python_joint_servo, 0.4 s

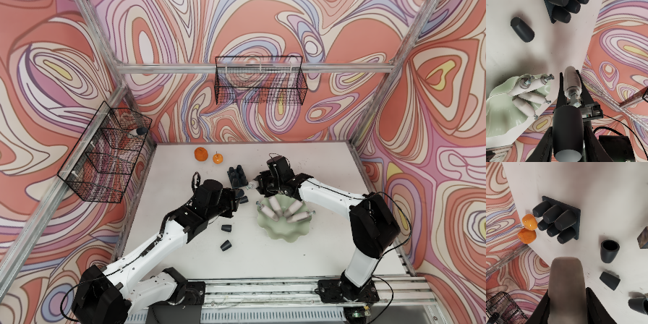R joints 36 103 72 -13 -9 107, 383 5 139, 48 54 -69, -74 -18 -65, 32. L joints -36 63 44 -12 4 -116, 284 84 209, 64 -56 -53, 67 7 74, 31. Camera -119 65 896, 63 0 -78, -1 -100 -1
right.servo_j([0.632, 1.798, 1.255, -0.231, -0.158, 1.859])
right.gripper.move(0.032)
left.servo_j([-0.622, 1.101, 0.770, -0.216, 0.077, -2.022])
left.gripper.move(0.031)

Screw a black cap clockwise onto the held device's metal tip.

right.servo_j([0.631, 1.792, 1.255, -0.235, -0.161, 1.852])
right.gripper.move(0.000)
left.servo_j([-0.618, 1.086, 0.756, -0.158, 0.090, -2.011])
left.gripper.move(0.000)
